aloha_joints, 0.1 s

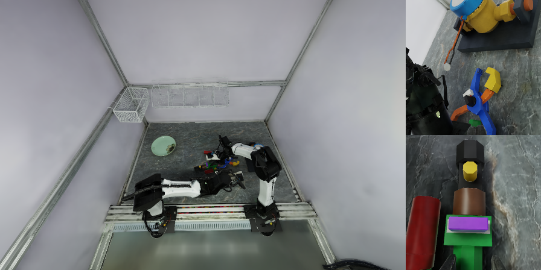R joints 26 114 71 -33 -44 -72, 302 -21 43, -15 71 -69, 97 23 2, 28. L joints -76 94 55 11 -32 31, 193 -119 160, 67 -61 -43, -70 -31 -65, 0. Camera -108 38 889, 62 0 -78, -2 -100 -1
[-1.331, 1.639, 0.954, 0.195, -0.551, 0.541, 0.00, 0.461, 1.989, 1.241, -0.581, -0.774, -1.254, 0.30]

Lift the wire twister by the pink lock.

[-1.331, 1.639, 0.954, 0.195, -0.551, 0.541, 0.00, 0.522, 2.016, 1.260, -0.537, -0.759, -1.177, 0.30]
